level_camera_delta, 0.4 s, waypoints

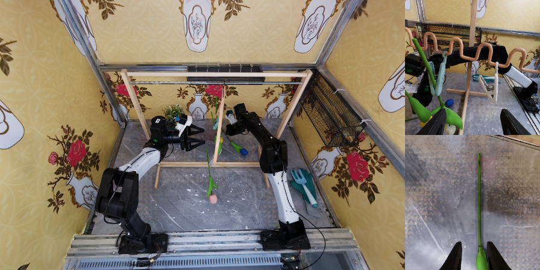R 173 828 710, -29 88 37, 91 13 41, 29. L -1 586 482, 100 1 5, 5 -9 -99, 65. Camera 894, 0 77 64, 100 -1 0

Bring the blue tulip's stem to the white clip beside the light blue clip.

R501554501504495495495 L500500500500500500501
